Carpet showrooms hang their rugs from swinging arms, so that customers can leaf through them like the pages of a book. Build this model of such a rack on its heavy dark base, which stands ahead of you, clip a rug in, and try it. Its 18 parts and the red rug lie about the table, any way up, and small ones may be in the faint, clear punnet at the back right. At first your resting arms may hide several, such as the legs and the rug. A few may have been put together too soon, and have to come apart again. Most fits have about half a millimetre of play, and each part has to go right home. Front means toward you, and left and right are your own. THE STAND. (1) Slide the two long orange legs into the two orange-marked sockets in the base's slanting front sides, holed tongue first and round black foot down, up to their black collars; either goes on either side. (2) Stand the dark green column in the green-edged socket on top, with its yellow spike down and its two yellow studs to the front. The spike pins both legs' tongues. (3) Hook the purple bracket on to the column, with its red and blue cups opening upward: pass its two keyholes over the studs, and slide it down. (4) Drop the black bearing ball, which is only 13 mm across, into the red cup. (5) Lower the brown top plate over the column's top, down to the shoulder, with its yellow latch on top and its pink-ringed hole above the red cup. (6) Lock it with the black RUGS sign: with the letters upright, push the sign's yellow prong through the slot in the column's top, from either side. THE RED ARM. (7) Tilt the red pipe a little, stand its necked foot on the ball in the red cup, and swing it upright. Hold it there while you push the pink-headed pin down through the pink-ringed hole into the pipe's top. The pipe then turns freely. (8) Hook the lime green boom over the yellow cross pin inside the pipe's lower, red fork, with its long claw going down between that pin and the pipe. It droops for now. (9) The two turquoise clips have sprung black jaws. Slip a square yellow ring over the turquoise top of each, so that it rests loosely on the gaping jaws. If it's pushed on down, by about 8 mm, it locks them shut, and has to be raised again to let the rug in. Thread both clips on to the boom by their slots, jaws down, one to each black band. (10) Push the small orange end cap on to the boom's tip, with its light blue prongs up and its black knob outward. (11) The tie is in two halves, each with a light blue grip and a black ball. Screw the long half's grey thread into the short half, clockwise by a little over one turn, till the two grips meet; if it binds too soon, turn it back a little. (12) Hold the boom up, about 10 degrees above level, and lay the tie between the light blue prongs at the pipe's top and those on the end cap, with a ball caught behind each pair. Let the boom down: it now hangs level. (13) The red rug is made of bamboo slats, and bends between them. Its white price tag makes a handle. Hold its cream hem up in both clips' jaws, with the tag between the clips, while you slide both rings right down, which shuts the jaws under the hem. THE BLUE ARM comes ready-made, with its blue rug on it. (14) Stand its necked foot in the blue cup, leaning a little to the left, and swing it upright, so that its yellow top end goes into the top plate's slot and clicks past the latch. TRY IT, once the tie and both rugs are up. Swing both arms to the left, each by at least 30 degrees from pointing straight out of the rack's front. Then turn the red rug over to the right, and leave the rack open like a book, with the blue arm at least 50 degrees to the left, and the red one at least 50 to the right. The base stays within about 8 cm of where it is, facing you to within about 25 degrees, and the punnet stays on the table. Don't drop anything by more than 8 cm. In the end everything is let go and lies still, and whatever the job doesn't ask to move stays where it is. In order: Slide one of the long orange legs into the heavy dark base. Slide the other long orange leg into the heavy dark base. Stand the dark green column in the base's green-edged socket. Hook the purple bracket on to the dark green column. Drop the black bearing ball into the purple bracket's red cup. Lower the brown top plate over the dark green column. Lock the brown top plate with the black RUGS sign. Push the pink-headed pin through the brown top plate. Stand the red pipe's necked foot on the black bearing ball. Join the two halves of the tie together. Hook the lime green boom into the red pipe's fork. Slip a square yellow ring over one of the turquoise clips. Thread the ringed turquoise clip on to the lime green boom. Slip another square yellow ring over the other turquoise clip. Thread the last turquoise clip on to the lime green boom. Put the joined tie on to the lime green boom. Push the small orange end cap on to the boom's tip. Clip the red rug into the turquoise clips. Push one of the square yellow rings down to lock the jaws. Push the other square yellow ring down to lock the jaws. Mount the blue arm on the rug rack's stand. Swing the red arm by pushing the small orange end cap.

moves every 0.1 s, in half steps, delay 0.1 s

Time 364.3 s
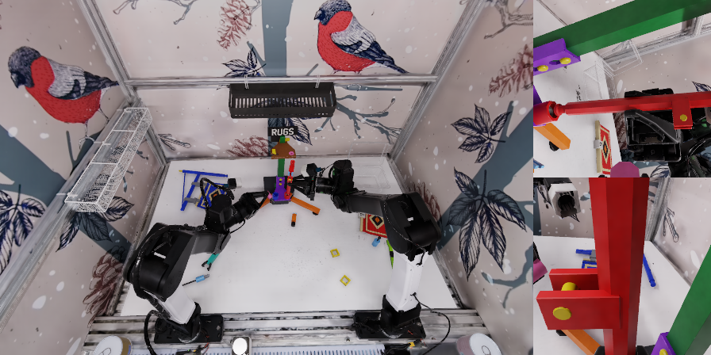C549 R517671391404513524521483596014 L497671377575509565528406481014

R500516496
R500516496
R502518496
R501520498
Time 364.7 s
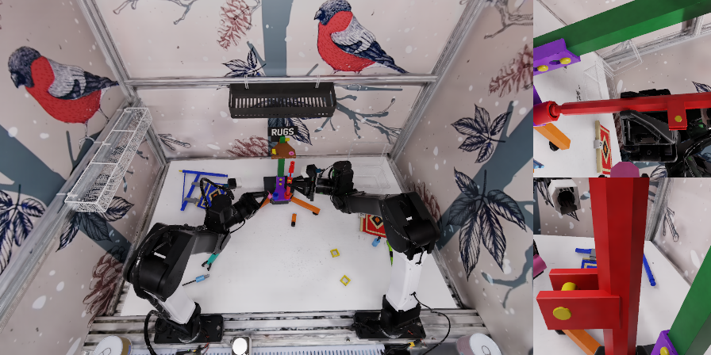C549 R517672391404512524521482596014 L497671377575509565528406481014

R502518496
R502518496
R501518498
R501518498
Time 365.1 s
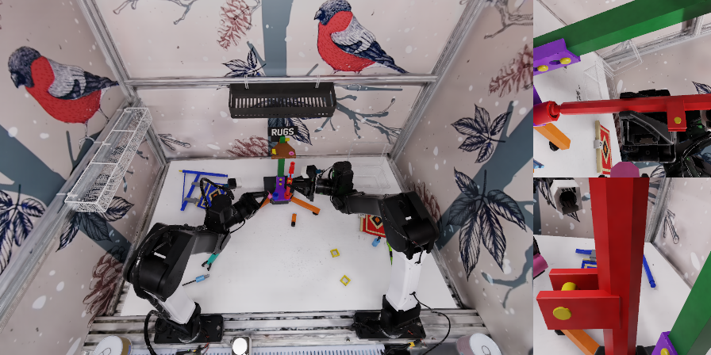C549 R517672391403512523521481596014 L497671377575509565528406481014

R501518498
R501518498
R501518498
R501516498
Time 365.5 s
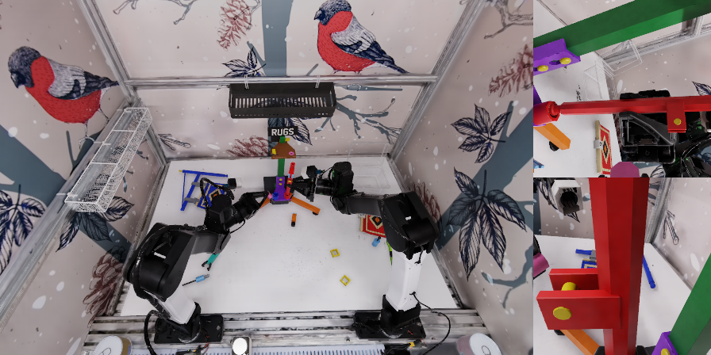C549 R517672390403511523521480596014 L497671377575509565528406481014

R501516498
R501516498
R501516498
R501516498
R501514498
R501514498
R501514498
R501510498
R502506501
R502504501
R502500501
R502498501
R502494501
R502492501
R502488501495502498490
R502488501495504498490
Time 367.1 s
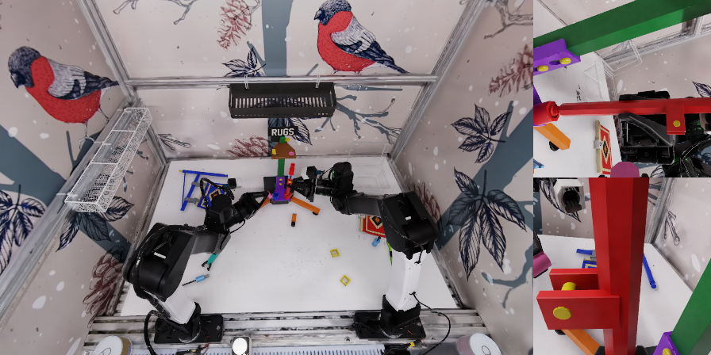C549 R517672390403511523520480596014 L497671377575509565528406481014

R502488501495504498490
R504488502
R504488502
R505490502
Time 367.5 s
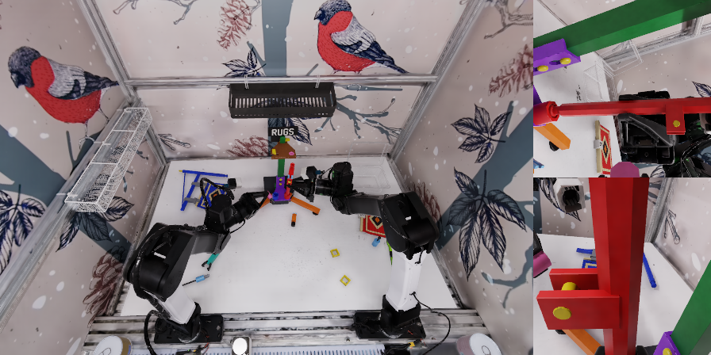C549 R517672390403512523521480596014 L497671377575509565528406481014

R507492503
R505492502
R502494501
R501496498
R502498495
R506498496
R510500498
R508500501494502499490
R509502504494502499490
R505502504494502499490
R501502503494502499490
R501504498494502499490
R503506497494502499490
R503508499494502499490
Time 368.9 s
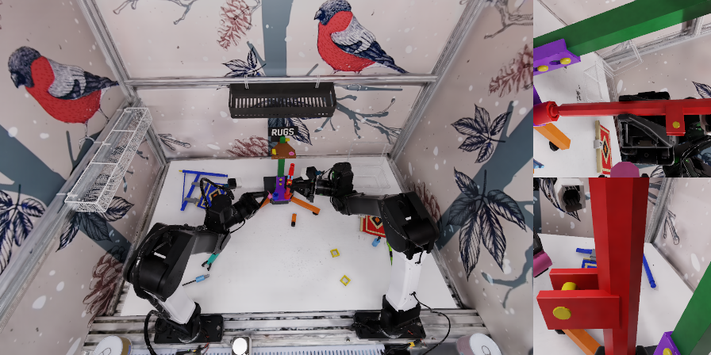C549 R517672390403512523521479596014 L497671377575509565528406481014

R504512500494502499490
R504514502494502499490
R505516504494502499490
R505516504492502499490
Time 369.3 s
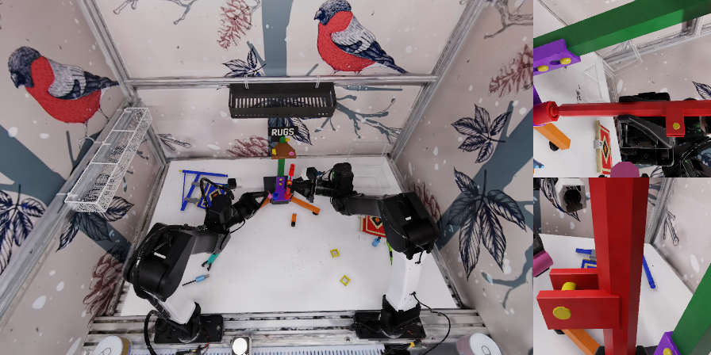C549 R517673390403511523521479595014 L497671377575509565528406481014

R505516504492502499490
R502516505492504499490
R502516505492504499490
R504516506492504499490
R504516506492504499490
R504516506492504499490
R504516506492504499490
R504512506490504498490
R504510506490504498490
R504506506487504499490
R504502506487502499490
R504500506486502498490
R504496506486504498490
R504498506486504498490
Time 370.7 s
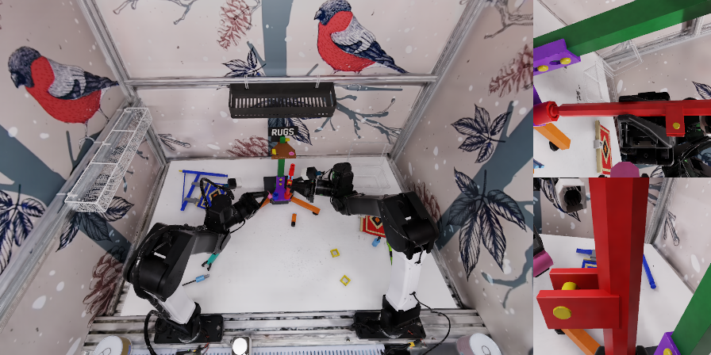C549 R517673390403511523520479596014 L497671377575509565528406481014

R503498503487504499490
R503498503487504499490
R505498504487504499490
R505498504487502499490
R505500502487502499490
R505500502489502500490
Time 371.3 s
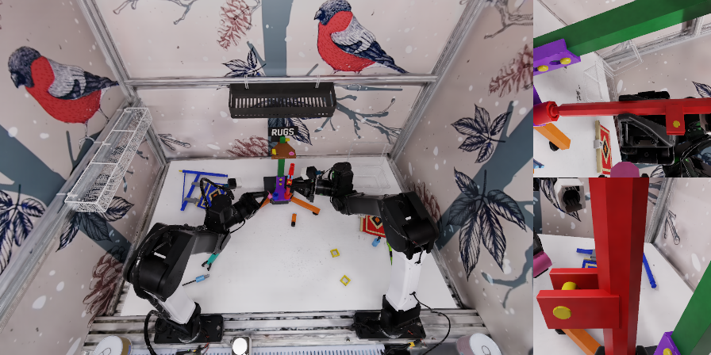C549 R517672390403512523520480596013 L497671377575509565528406481014

R505502502489502500490
R505504502489504500490
R505506502489502500490
R505506502489502500490
R505508502489502500490
R505508504489504500490
R505510504489504500490
R505510504487502499490
R504512506487502499490
R504512506487502499490
R503514508487502499490
R503516508486502498490
R503516508486502498490
R503516508486502498490
R503516508487504499490
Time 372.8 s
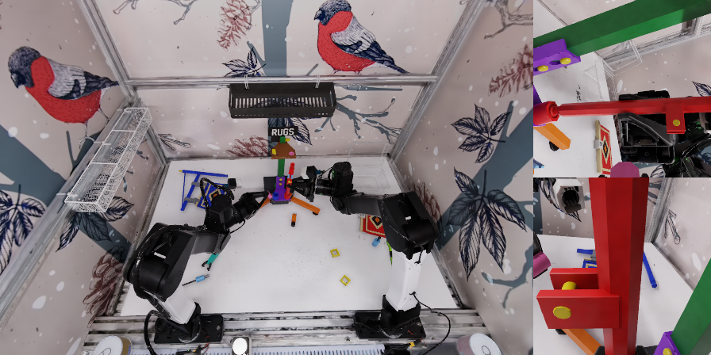C549 R517672390403512523520481596014 L497671377575509565528406481014

R503516508487504499490
R503516508487504499490
R503516508487504499490
R503516508487504499490
R503516508487504499490
R503516508487504499490
R502514505487502499490
R503510503487502499490
R504506502487502499490
R504504500487502499490
R504504500487502499490
R504504500487502499490
R504506500486502498490
R504510500486502498490
R504510500486502498490
R504514500484502497490
R504516500484502497490
R504518500484502497490
R504520500482502496490
R504522500482502496490
R504524502482502496490
R504526502480502495490
R504528502480502495490
R504532502478504495490
R504534502478504495490
R505536502476504494490
R505538502476504496490
R505540504476504496490
R505542504474504495490
R505544504474504495490
R505544504474504495490
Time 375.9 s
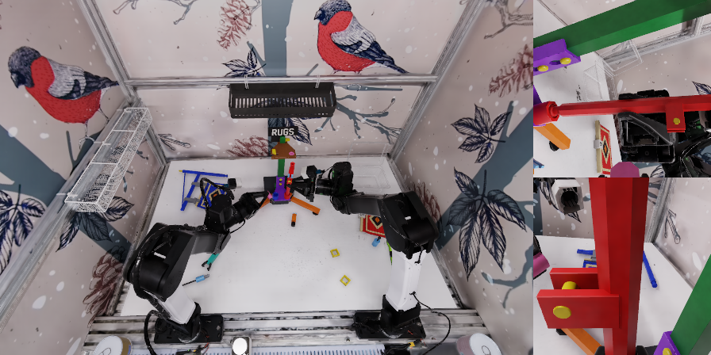C549 R517672390403511523521482596013 L497671377575509565528406481014

R505544504475504493490
R505544504475504493490
R503544503475504493490
R504544502476504494490
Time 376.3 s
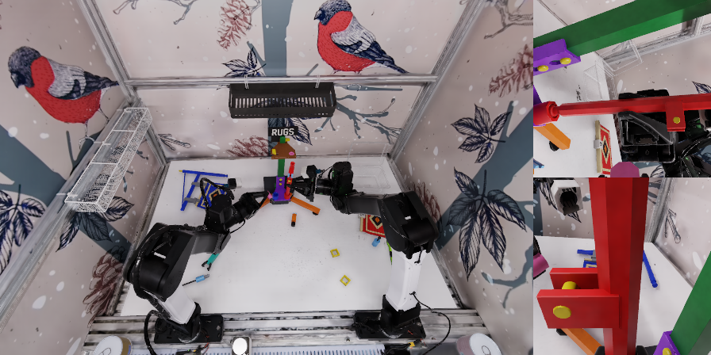C549 R517672391403512523521482596013 L497671377575509565528406481014

R505544502476504494490
R505544502476504494490
R505544502476504494490
R505536502478504495490
R504526500482502496490
R504518500485502495490
R507510499488502497490
R508502497490502498490
R506494496495502498490
R506494496495502498490
R506494496494502499490
R508494497494502499490
R506494496494502499490
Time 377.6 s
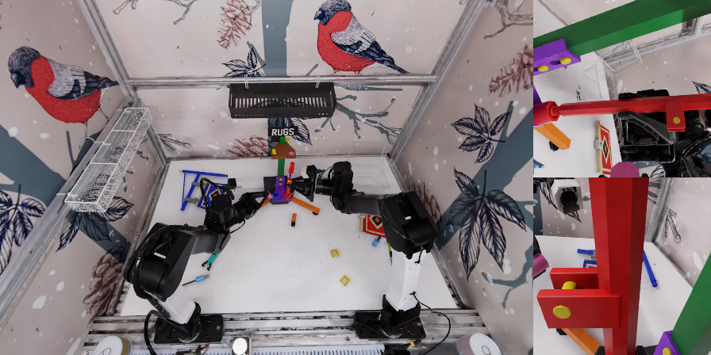C549 R517672391403512523521482596014 L497671377575509565528406481014

R508496497494502499490
R508496497494502499490
R508498497494502499490
R509500495494502499490
R508502497494502499490
R508502497492502499490
R507498499494500499490
R506496496
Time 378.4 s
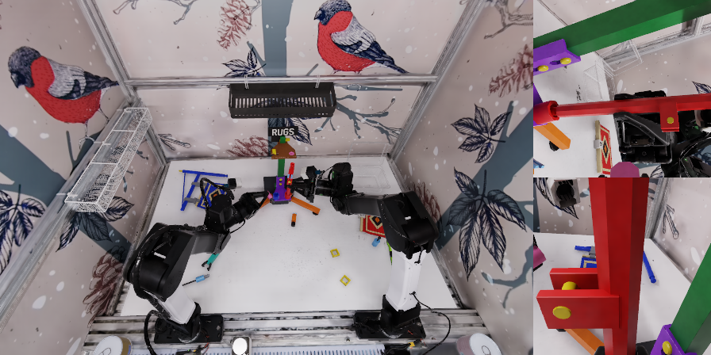C549 R517674391404513524522483596014 L497671377575509565528406481014

R507498499
R507498499
R505500498
R504502500494498499490
R504502500493498501490
R504504500493498501490
R504504502493498501490
R503504503491500500490
R505506504491500500490
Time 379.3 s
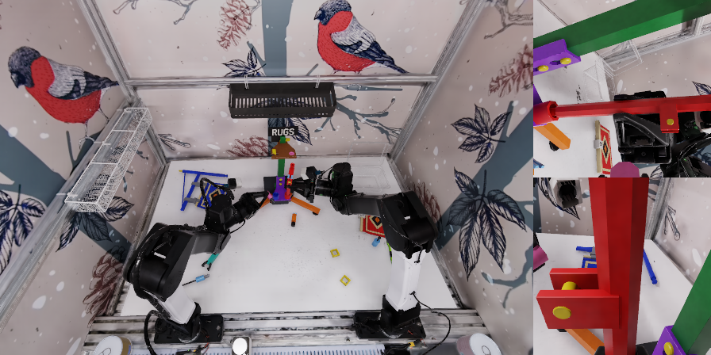C549 R517674391404512524521482596014 L497671377575509565528406481014

R504506506489500500490
R504506506489500500490
R504506506489502500490
R505506504489502500490
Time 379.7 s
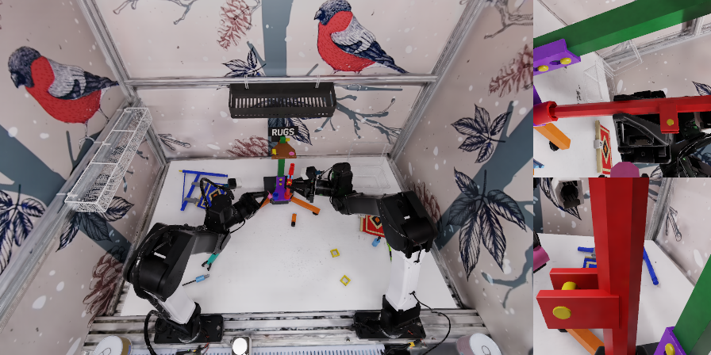C549 R517674390403512523520482596014 L497671377575509565528406481014

R505506504489502500490
R505506504489502500490
R505506504489502500490
R505506504489502500490
R505506504489502500490
R503504508487502499490
R503502512483502499490
R502500516478502499490
R503500519475500497490
R503500519475500497490
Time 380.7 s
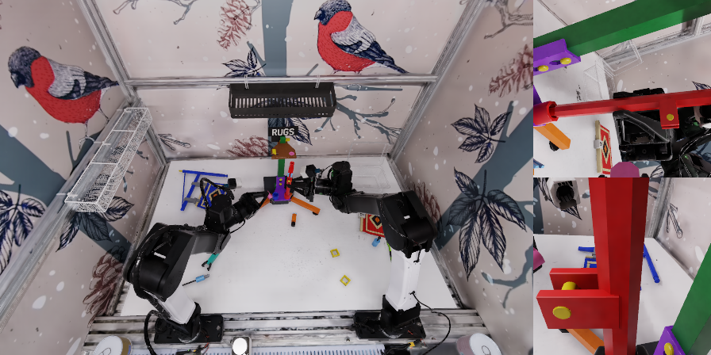C549 R516674391403513522521486597014 L497671377575509565528406481014

R503498519475500497490
R503500512481502498490
R505500509485502500490
R504500506489502500490
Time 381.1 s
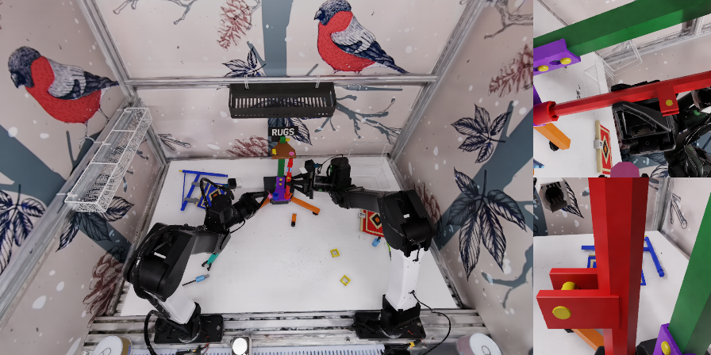C549 R516674393404516521520494598014 L497671377575509565528406481014

R504500506491502500490
R504500506491502500490
R504500506491502500490
R505500504494502499490
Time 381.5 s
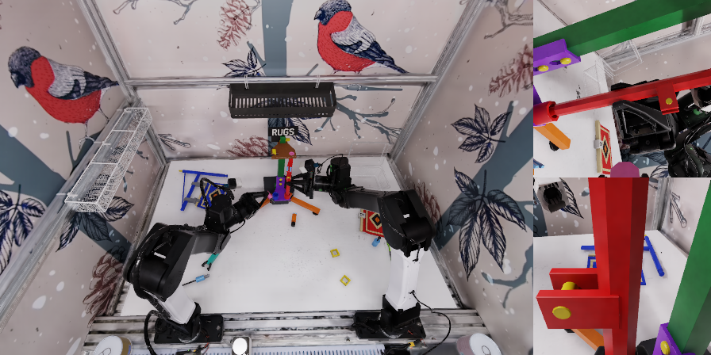C549 R516674394404516521520496598014 L497671377575509565528406481014

R503500503
hold
hold
hold
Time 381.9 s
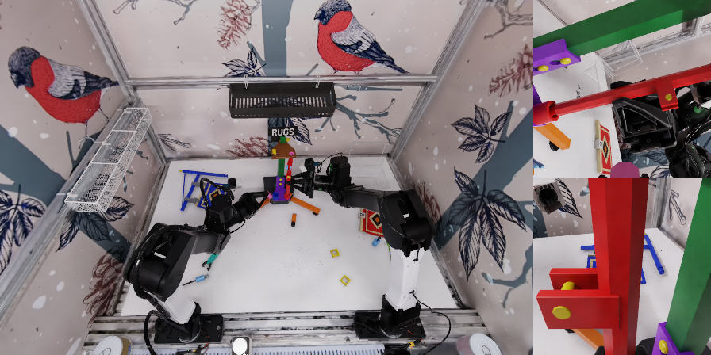C549 R516674394404517521521498598013 L497671377575509565528406481014

hold
L500476496506492511490
L501454492511484525490
L503428488518476534490
L499408493523472541490
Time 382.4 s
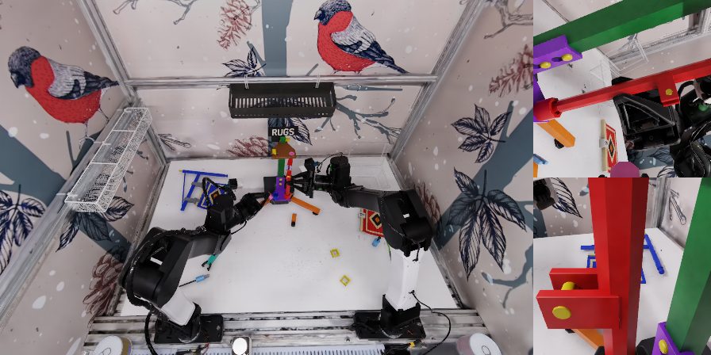C549 R516674394404517521521498598013 L498668375573512567534408480014

L494412504522466545490
L488428508515462549490
L489434510513460550490
L487430509512460551490
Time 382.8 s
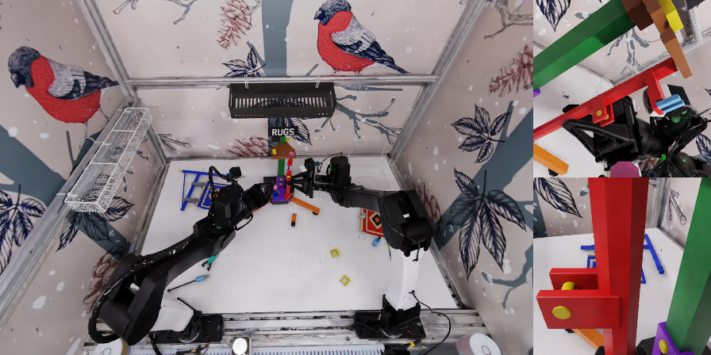C549 R516674394404517521521498598013 L501651374562514577552419473014

L487420514514460552490
L486414516516460551490
L489414519516460551490
L493426525516460553490
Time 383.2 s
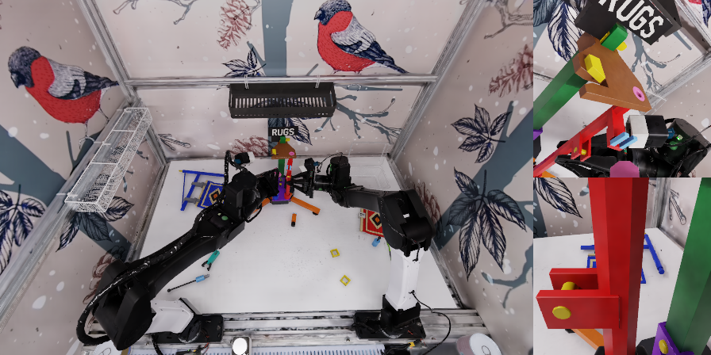C549 R516674394404517521521498598013 L504635375547517587571435474014

L500444533513460554490
L501456536512460556490
L506462540513460554490
L508462541514460552490
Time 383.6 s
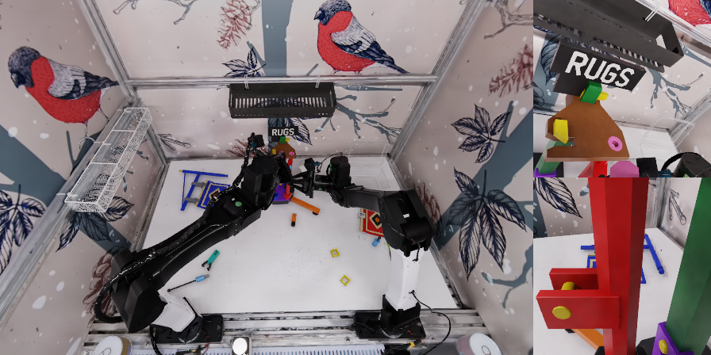C549 R516674394404517521521498598013 L509623379529516594587454481014

L511472544516460551490
L513480545516462551490
L514490546517464549490
L516488542518466543490
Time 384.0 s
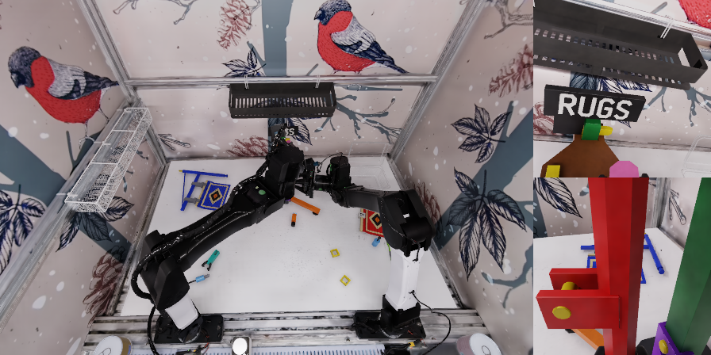C549 R516674394404517521521498598013 L514620386510513599597478493014

L508484530517474532490
L504484521514478522490
L499486517513482515490
L502488516513486510490
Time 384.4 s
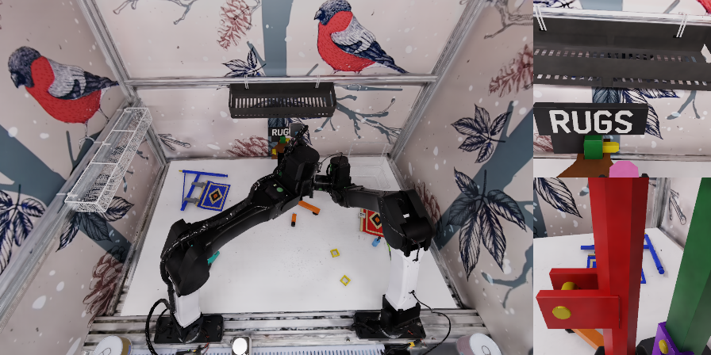C549 R516674394404517521521498598013 L518622391497508600600496503014

L501492512509490509490
L501496507506492505490
L499500502504494500490
L499506502
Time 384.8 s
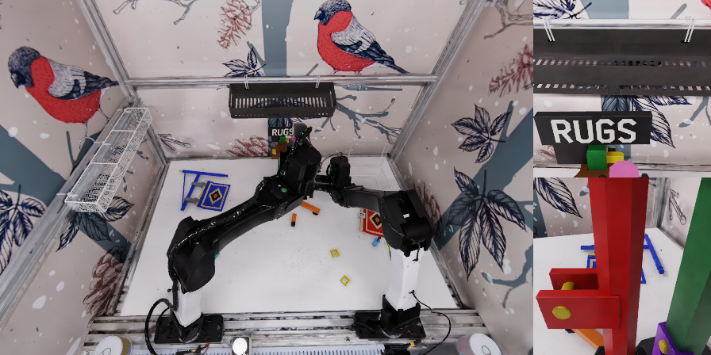C549 R516674394404517521521498598013 L518622393493504600600501507014

L501514503
L501522503
L501520503
L501516503
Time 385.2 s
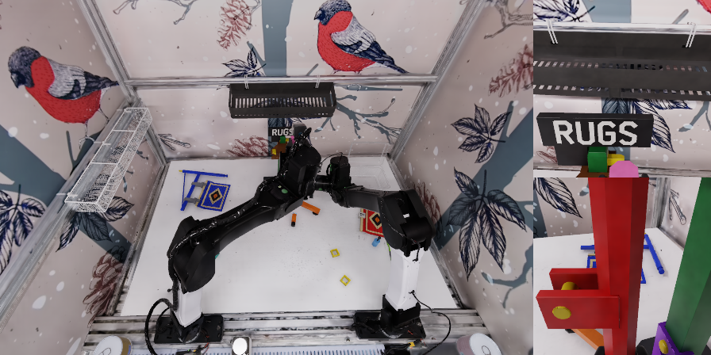C549 R516674394404517521521498598013 L518622393492502600600499508014

L501512503
L501514503
L501514503
L501514503
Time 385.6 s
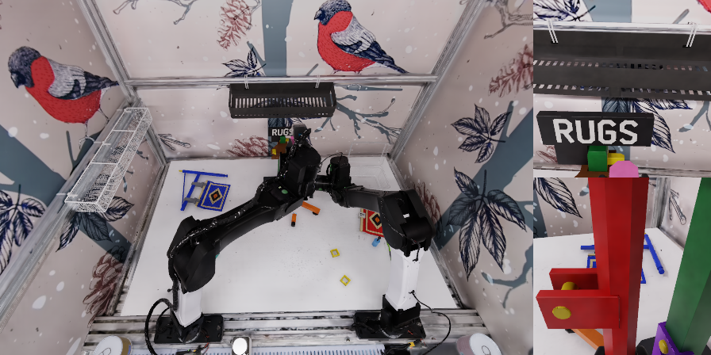C549 R516674394404517521521498598013 L518622393492502600600499508014

L501510503
L500504500
hold
hold
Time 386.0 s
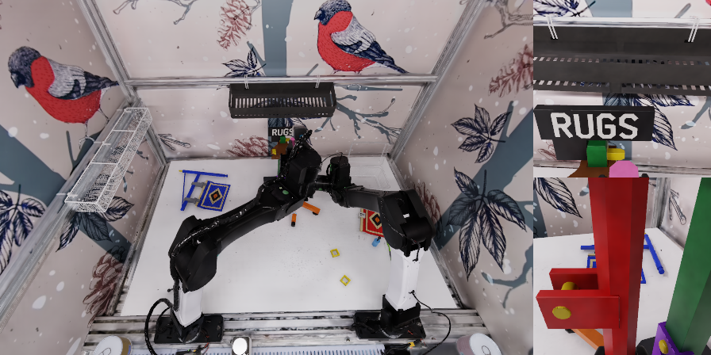C549 R516674394404517521521498598013 L518624393491503600600500509014

hold
L501502498
L503506499
L501508498
L501508498
L501508498
L501506498
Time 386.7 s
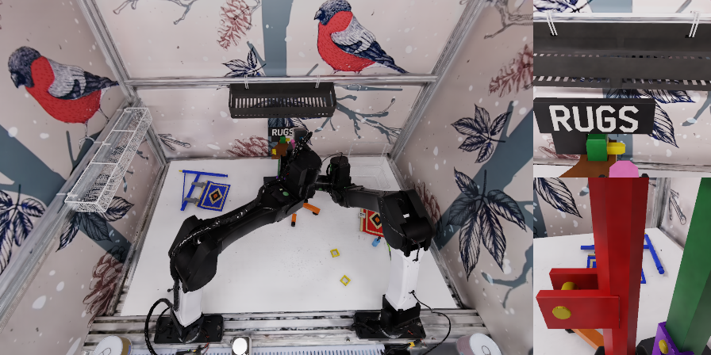C549 R516674394404517521521498598013 L518626393491503600600501509014

L501504498
L501504498
L501504498
L500504500
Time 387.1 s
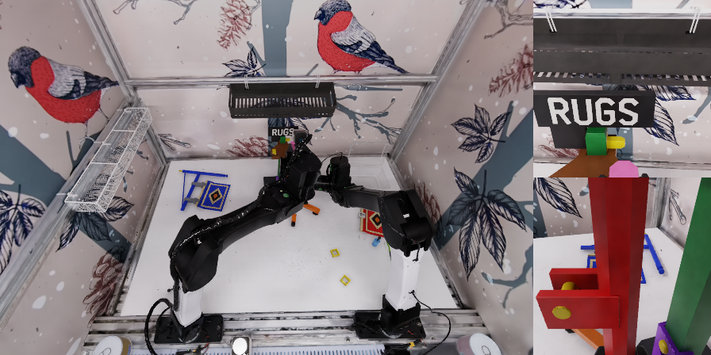C549 R516674394404517521521498598013 L518627393491503600600500509014

L501506498
L503510499
L500512500
L502516501498500504490
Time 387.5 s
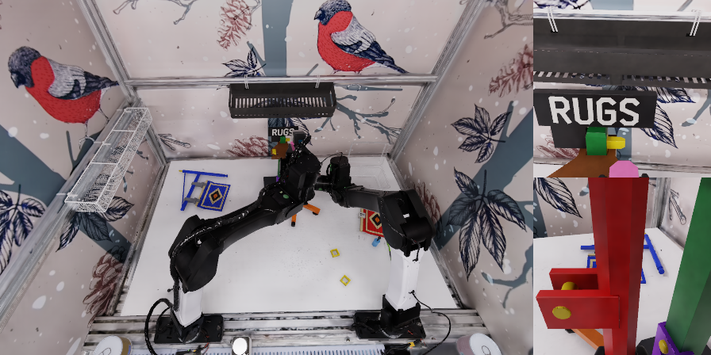C549 R516674394404517521521498598013 L518627393491502600600499509014

L502518501
L502520501498500505490
L502524501496500505490
L502526501496500505490
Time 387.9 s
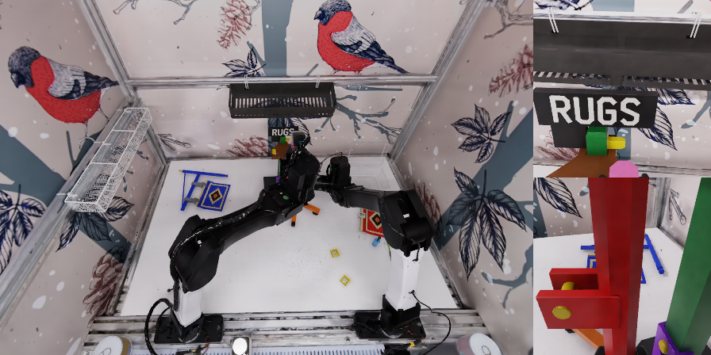C549 R516674394404517521521498598013 L518628393491501600600498509014

L502528501495500506490
L502532501495500506490
L504534502494500508490
L504536502491500509490
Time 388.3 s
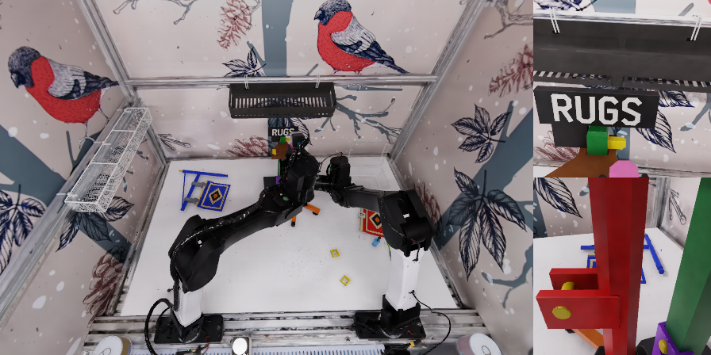C549 R516674394404517521521498598013 L518628393490499600599496509014

L504536502491500509490
L504536502491502511490
L504536502491502511490
L504536502491502511490
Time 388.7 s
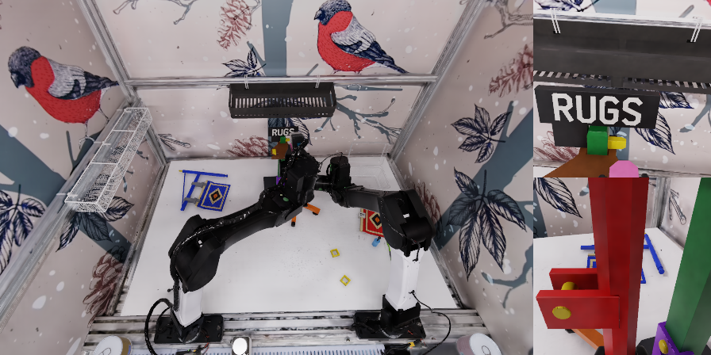C549 R516674394404517521521498598013 L517628393490499600599495510014

L504536502491502511490
L504536502491502511490
L500500500500500500490
L500500500
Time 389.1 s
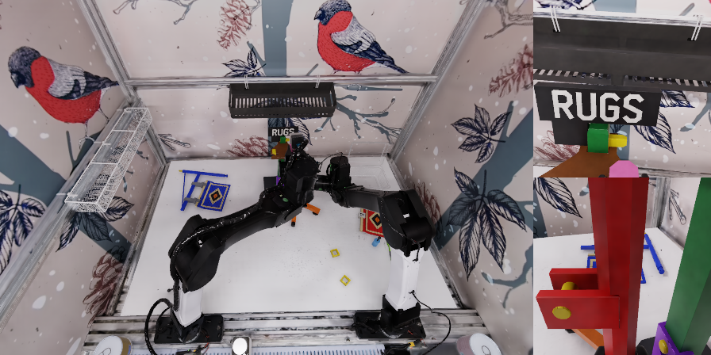C549 R516674394404517521521498598014 L517630393491499600599496509014

L500490500
L500490500
L500490500
L500492500501500498490
L499494502
L499498502500500500490
L499500502
L499502502499502502490
L499506502
L498508504498502504490
L498508504498502505490
L498508504498502505490
